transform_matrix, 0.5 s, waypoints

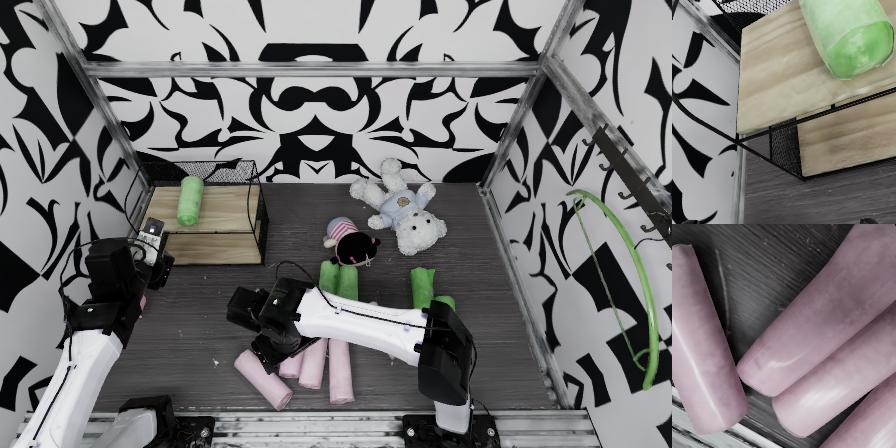R 139 43 135, 10 7 -99, 58 -81 0, 69. L 327 359 223, 86 21 -46, -5 -87 -49, 65. Camera -127 -44 899, 62 -2 -79, -1 -100 2
right matrix: 0.805 0.585 0.098 0.139 0.581 -0.811 0.065 0.043 0.118 0.005 -0.993 0.135; gripper: 0.069
left matrix: 0.507 -0.048 0.860 0.327 -0.443 -0.871 0.213 0.359 0.739 -0.489 -0.463 0.223; gripper: 0.065

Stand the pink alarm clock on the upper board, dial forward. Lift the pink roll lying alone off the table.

right matrix: 0.694 0.720 0.014 0.110 0.719 -0.694 0.041 0.100 0.039 -0.018 -0.999 0.122; gripper: 0.070
left matrix: 0.437 -0.097 0.894 0.255 -0.579 -0.791 0.197 0.416 0.688 -0.604 -0.402 0.161; gripper: 0.066
